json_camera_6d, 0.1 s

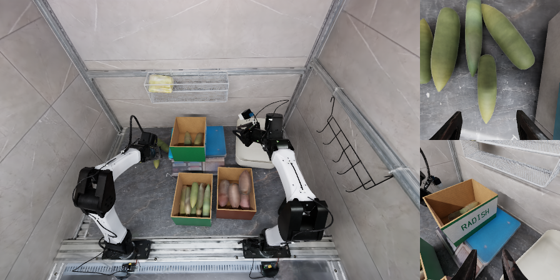R 126 -45 794, -67 -26 70, 69 -57 45, 30. L -320 87 984, -10 16 98, 97 -19 13, 64. Camera 913, -2 -63 -78
{"right": {"position": [0.126, -0.045, 0.794], "rotation": [-0.285, -0.778, -0.559, 0.687, -0.573, 0.447], "gripper": 0.030}, "left": {"position": [-0.320, 0.087, 0.984], "rotation": [-0.210, -0.969, 0.131, 0.972, -0.193, 0.130], "gripper": 0.064}}

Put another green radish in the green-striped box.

{"right": {"position": [0.126, -0.045, 0.794], "rotation": [-0.285, -0.778, -0.560, 0.687, -0.573, 0.447], "gripper": 0.030}, "left": {"position": [-0.323, 0.090, 0.986], "rotation": [-0.219, -0.966, 0.135, 0.970, -0.201, 0.137], "gripper": 0.065}}
